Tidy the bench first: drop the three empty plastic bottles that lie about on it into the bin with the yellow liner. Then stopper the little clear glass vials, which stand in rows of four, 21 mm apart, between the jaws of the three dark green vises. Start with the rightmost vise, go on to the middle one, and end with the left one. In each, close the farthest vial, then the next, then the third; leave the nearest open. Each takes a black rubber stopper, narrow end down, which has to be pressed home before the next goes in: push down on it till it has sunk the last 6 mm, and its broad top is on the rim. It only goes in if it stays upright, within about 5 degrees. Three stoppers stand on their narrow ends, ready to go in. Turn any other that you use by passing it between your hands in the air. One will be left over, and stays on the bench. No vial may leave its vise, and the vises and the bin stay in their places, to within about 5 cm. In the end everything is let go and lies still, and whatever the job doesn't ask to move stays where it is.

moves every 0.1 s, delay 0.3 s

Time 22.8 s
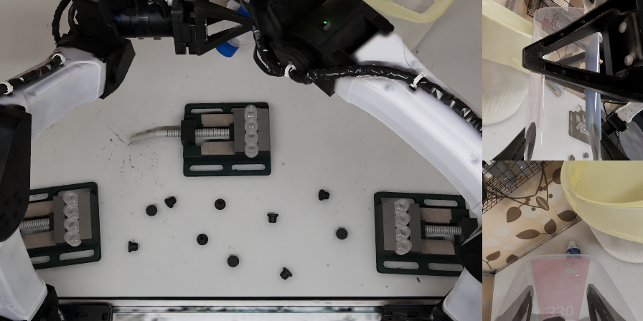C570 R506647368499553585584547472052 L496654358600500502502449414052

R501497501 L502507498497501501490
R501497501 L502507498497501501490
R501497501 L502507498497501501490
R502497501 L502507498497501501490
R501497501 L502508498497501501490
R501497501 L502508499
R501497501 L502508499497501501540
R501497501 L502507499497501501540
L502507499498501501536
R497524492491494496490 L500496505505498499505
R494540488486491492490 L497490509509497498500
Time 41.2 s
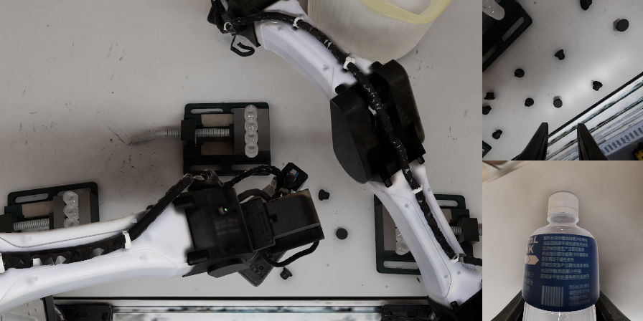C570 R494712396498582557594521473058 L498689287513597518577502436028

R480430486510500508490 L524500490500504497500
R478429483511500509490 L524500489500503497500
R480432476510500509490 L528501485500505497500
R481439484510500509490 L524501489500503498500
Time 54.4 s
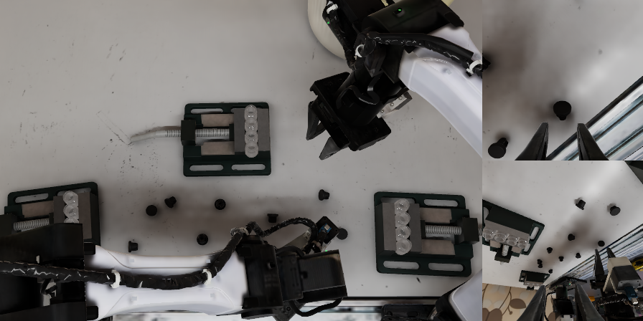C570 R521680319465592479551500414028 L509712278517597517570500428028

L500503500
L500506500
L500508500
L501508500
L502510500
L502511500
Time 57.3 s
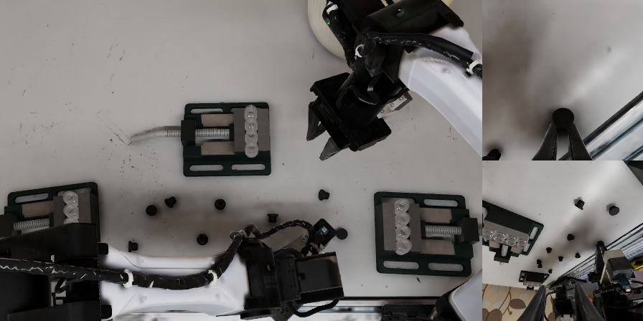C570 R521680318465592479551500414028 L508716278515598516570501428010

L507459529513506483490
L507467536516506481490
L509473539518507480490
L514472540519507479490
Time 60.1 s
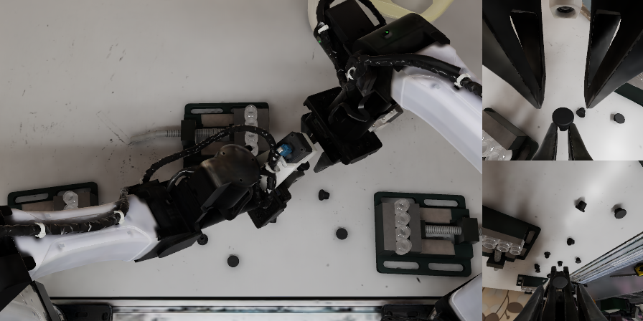C570 R520686316465592480551501414032 L515691315574552543551500414010

L502495501
L501497500
hold
hold
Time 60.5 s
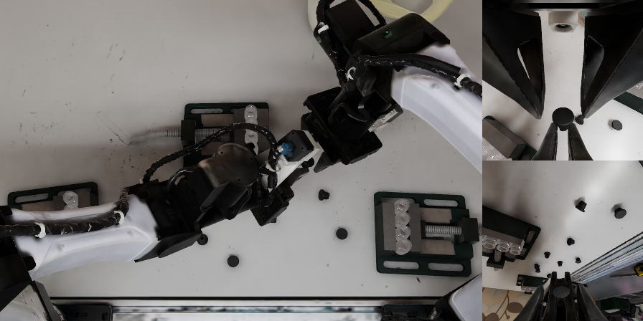C570 R520686316465592480551501414032 L516689316576548544550500414010

hold
R499500498
R497500497
R497500498
R498500498
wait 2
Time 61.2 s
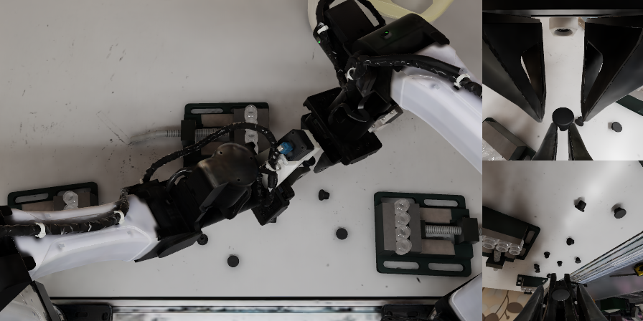C570 R519686316465592480551500414032 L516689316576548544550500414010

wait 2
R499500500500500501467
R499500500500500501467
R499500500500500500484
R499499500500500500484
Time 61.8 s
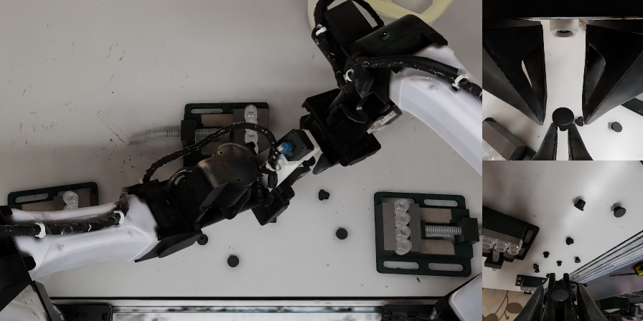C570 R519686316465591479551500414017 L516689315576548544550500413010

R499499500500500500484
L499500501500500500518
L499500501500500500518
L500500500500500500515
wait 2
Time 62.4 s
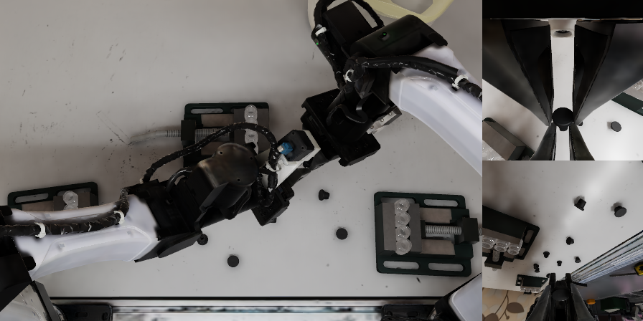C570 R519686315465591479551500414017 L516689315576548544550500413026

hold
R507502505 L488494493
R514504509 L476489486
R526508508503497497490 L465491481497502508500
R536512506505493494490 L462497482495504515500
R543515497507490491490 L461511483492506523500
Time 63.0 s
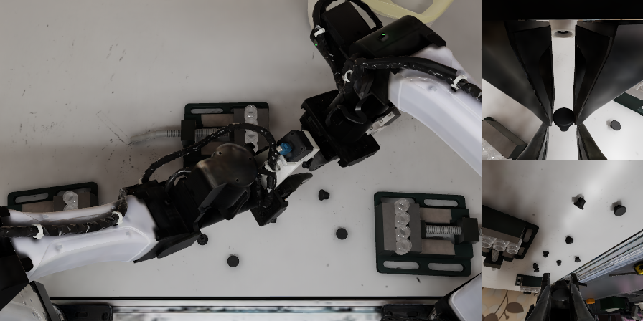C570 R519686316465591479551500414017 L513687314576548544550500413027

R546514492510488489490 L460524482490508527500
R548511489512487488490 L461526480489509529500
R547511490512487487490 L460525479490510528500
R547513492512487487490 L459522478490510528500
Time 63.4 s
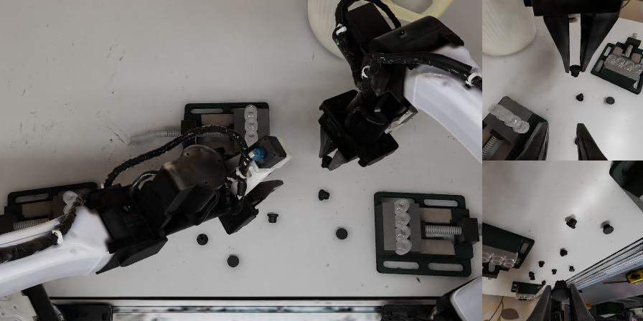C570 R529690315471593480556499417017 L502685310569560540548504412027

R547515493512487487490 L458521478490510527500
R548516493512487487490 L458520478489510527500
R547516493513486486490 L457520478489510527500
R541522496512487487490 L456519478489510527500
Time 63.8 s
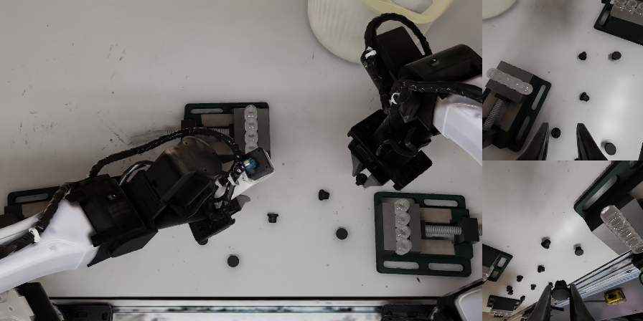C570 R542692309481597485564501423017 L491691306553579530540508409027

R535528499511487487490 L456520478489510528500
R524522504509491490490 L454521479489509529500
R516513508507494493490 L453522480489509529500
R510504512506497495490 L452522480489508530500
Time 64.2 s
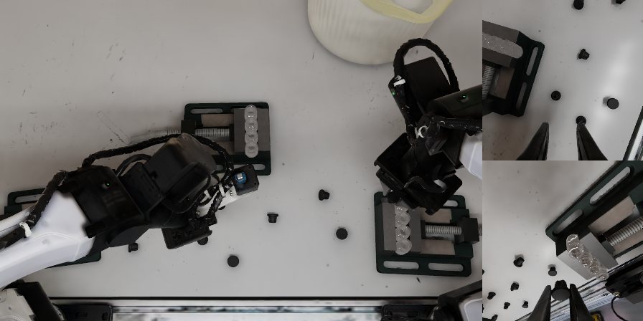C570 R553698304492599492572500431017 L480696301535591520529509405027

R508502510505498496490 L452520481489508530500
R508502507504499496490 L464514486492506522500
R507502506503499496490 L467512487492506521500
R507502504502499497490 L469512488493505519500
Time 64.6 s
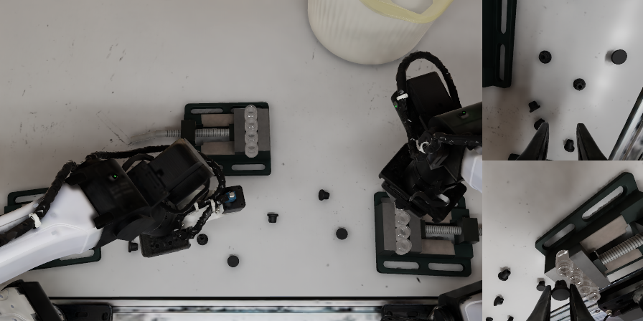C570 R555701304496600495575500434017 L469702297512599510520508402027

R505502502 L468514487492505520500
R503502501 L473511488493503517500
L476511489494503515500
L478513489494503514500
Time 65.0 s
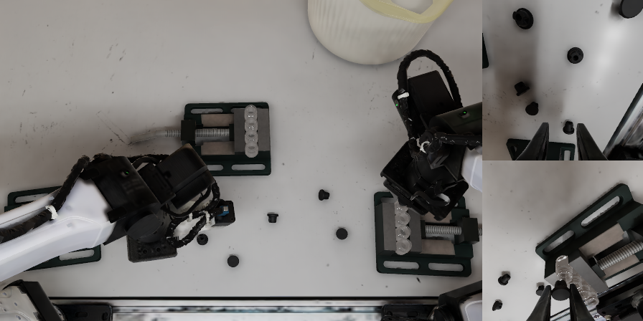C570 R557701305499600498576500435017 L463705295498600506513506401027

L480514489494503514500
L480515488493502514500
L480514488493502513500
L480514488494502513500
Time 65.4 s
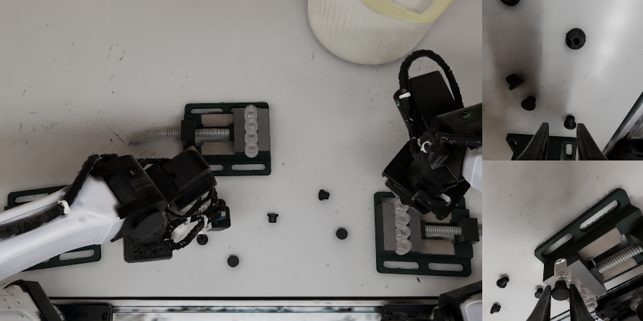C570 R557701306499600498576499435017 L460707295491599505511506401027

L481514488494502513500
L482512488494502512500
L484509488495502510500
L485506489495501508500
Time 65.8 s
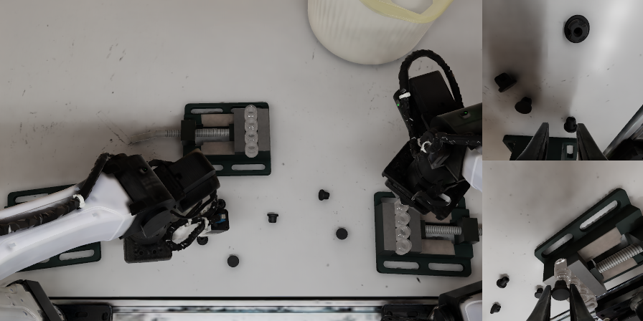C570 R557701306499600498576499435017 L459710294485599503510505401027

L486505489495501508500
L486505489495501508500
L486504490495501508500
L487504490495501507500
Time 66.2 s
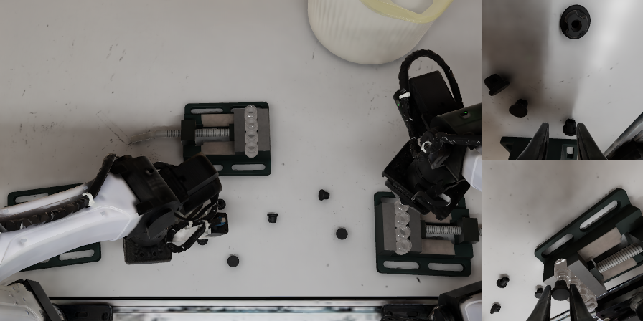C570 R557701306499600498576499435017 L458711294483599503509504401027

L489502492496501505500
L493501495498501503500
L496500497
hold
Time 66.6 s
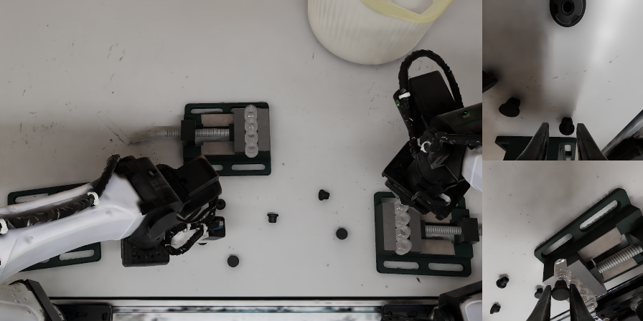C570 R557701306499600498576499435017 L456712292479598500509502400027

hold
hold
hold
R499500499 L501505500
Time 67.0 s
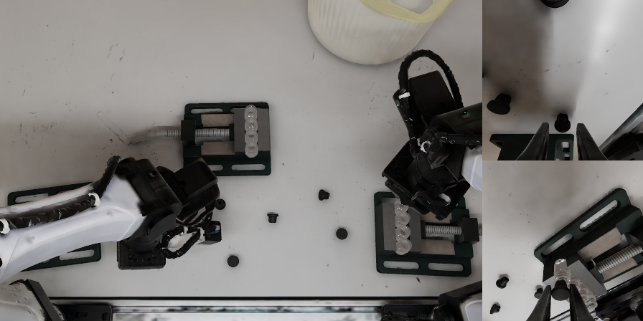C570 R557701306499600498576499435017 L454712291477597499508501400027

R500500499 L501511500
R500503498498500499490 L501513501
R501507497496500499490 L503513502
R501507497496500499490 L505508504
R500505497497500499490 L505504504
R499503500502500500490 L505502504
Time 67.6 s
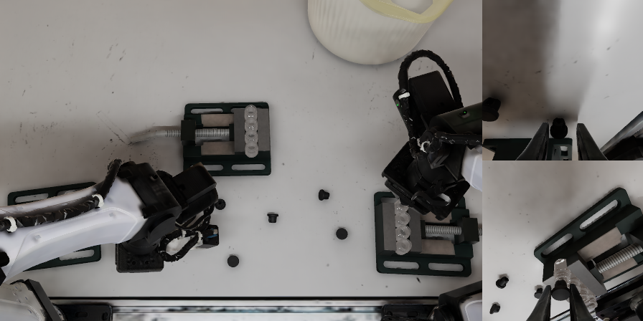C570 R557702305500600496576498435017 L453715290475597498508500400027

R498504501505500502490 L503502503
R499510501505500501490 L503502502
R499514501504501501490 L503502502
R499516501 L502501502
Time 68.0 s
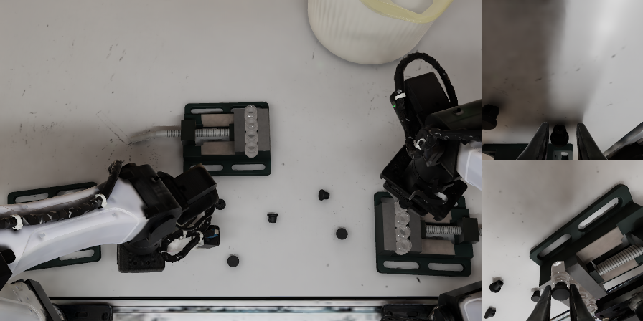C570 R557704305500600495576497435017 L454716291476597499508500400027

R500517499 L501501501
R500516500
R500516500
R499511500
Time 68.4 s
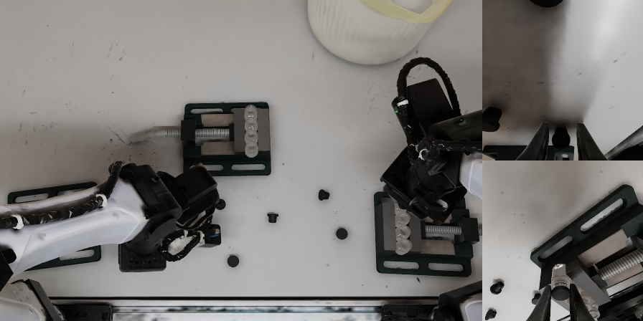C570 R557704305498600499576500435017 L454716291477597499508501400027

R499508500
R499505500
R500503500
R500501500
R500501500
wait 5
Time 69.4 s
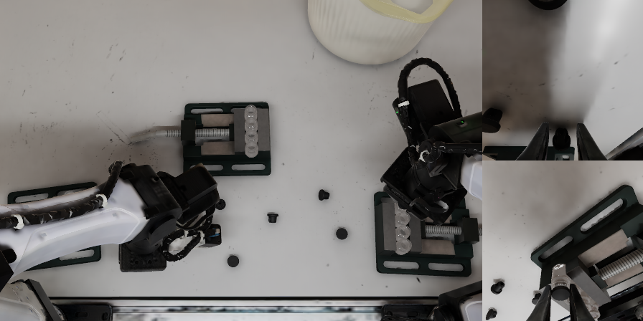C570 R557704305498600499576500435017 L454716291477597499508501400027

hold
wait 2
R500501500500500500514 L500500500500500500473
R500501500500500500512 L500500500500499500473
R500501499499500499510 L500500500500500500489
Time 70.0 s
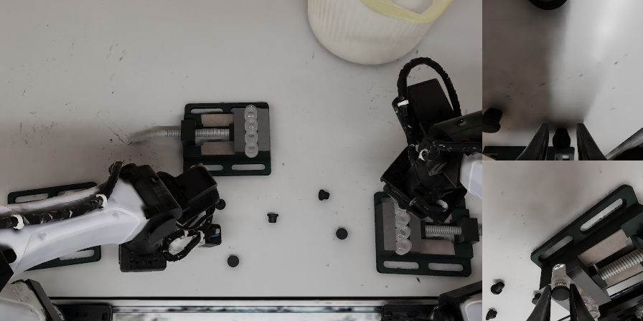C570 R557704305499600498576500435017 L454716291477597499508501400027

L500500500499500500490
L501500500499500500490
hold
L501484500
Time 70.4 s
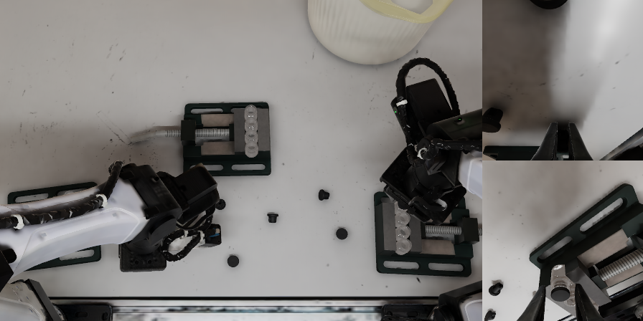C570 R557705305499600497576499435028 L454716291477597500508501400010

L501469500
L502462501
R500484501 L510462505500495497490
R500469502 L512469506497489498490
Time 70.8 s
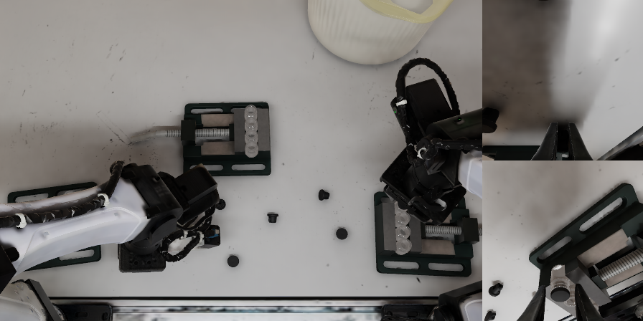C570 R557705305499600497575499434028 L454713291476597499508500400010

R500455502 L515473506495485498490
R500463501 L511482503495487499490
R498472496504494496505 L516484504494483498490
R495479493506489492505 L522483506492479497490
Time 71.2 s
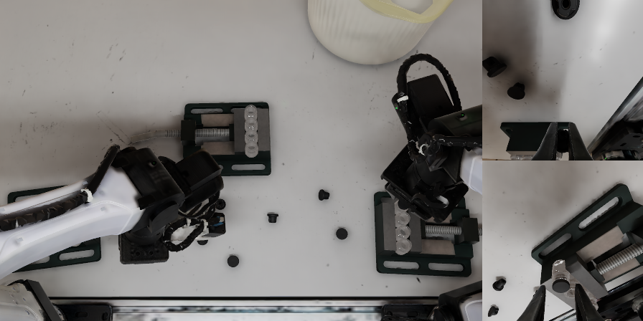C570 R556699306498600499576500434028 L458705294479598497513500401010

R490479497511485490500 L531480512491474495490
R488479504515484490500 L535479513491472494490
R488482507517485489500 L535480511490471495490
R488483509517485488500 L534480509489471495490
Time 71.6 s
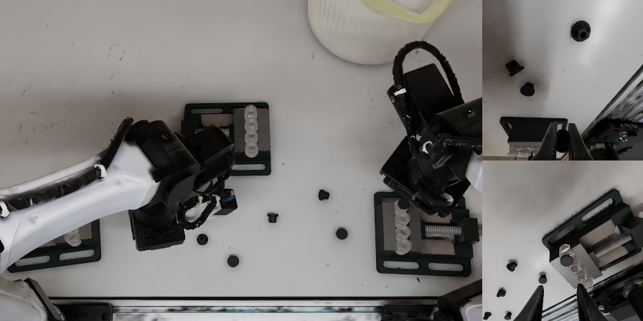C570 R553692305502600504582500443032 L464701297481598488530494405010

R487483511518485488500 L535480509489471495490
R486482514520485489500 L534479509489470495490
R485482515521486490500 L535479509488470495490
R484481516521486491500 L535479509488470495490
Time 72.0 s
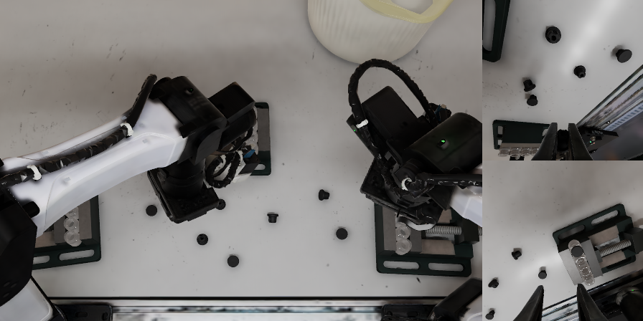C570 R548688304511598518592497462032 L474696303491597477554485417010

R483481516522485491500 L536479510488470495490
R482480517522485491500 L536479510488470495490
R481480517522484491500 L537478511488470494490
R481481517521484490500 L536478511488470494490
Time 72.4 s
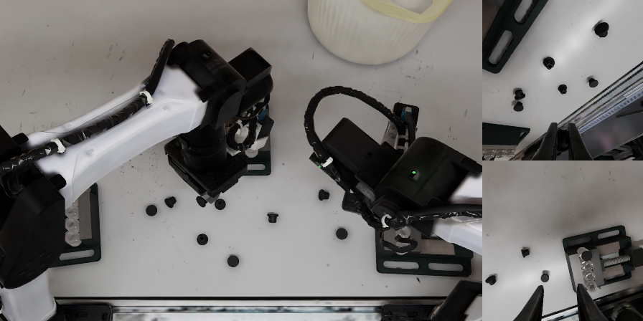C570 R542686305516592535597491479032 L485691307503595468573476436010

R480482517521484490500 L537478512488470494490
R480483516521483489500 L538478512487470494490
R479482516521483489500 L538478513487470494490
R480483515522483489500 L538478514487469494490
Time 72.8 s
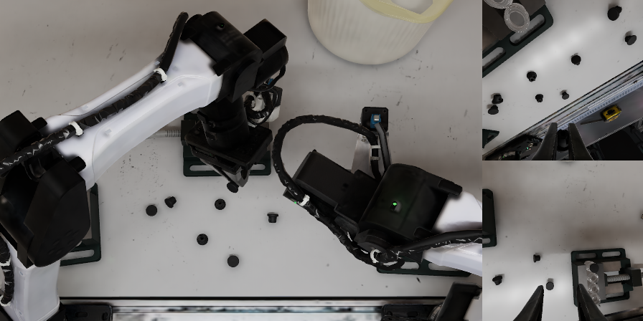C570 R536682306515584553599485496032 L495687312517592463586468460010

R480485515521483488500 L538478514488469494490
R481486514521483488500 L538478515488470493490
R486487514517488491500 L530482512491478493490
R487487513516490493500 L529483512492481493490
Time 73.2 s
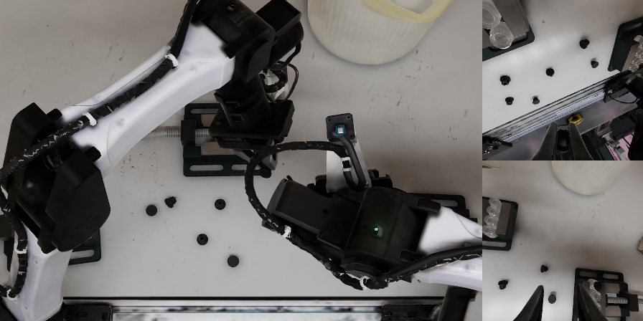C570 R529679308510572568596475512032 L505682316530587462592463489010

R487487512514491494500 L527484511493483494490
R487488511514491494500 L527484512494484493490
R488488510513492495500 L525485510495486493490
R492490509510495497500 L519488507497490494490
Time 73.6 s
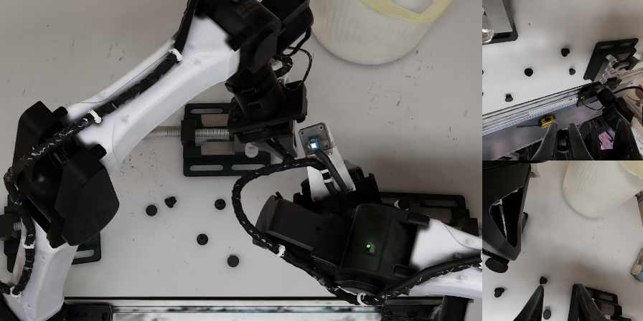C570 R525677310506563577591465521032 L512679318539584463592462511010

R492490510509496498500 L515489506498494494490
R492491511508497499500 L512491505499497495490
R493493513508497499500 L511491504500498495490
R493493514508498500500 L510491503500499495490
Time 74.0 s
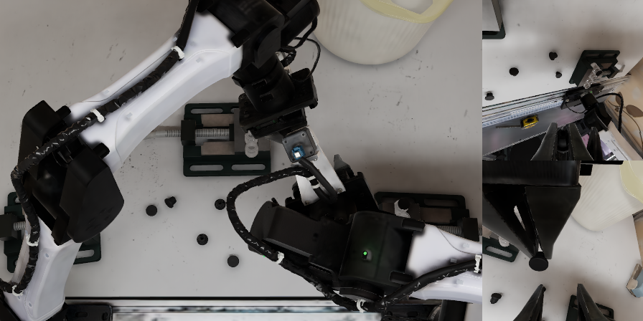C570 R523676312503558581588460526032 L515678320544582465589462523010

R493494514508498500500 L509492502500499495490
R494493514507499500500 L508492502500500495490
R496492512507500500500 L506495501500500496490
R497492510506501501500 L503497500
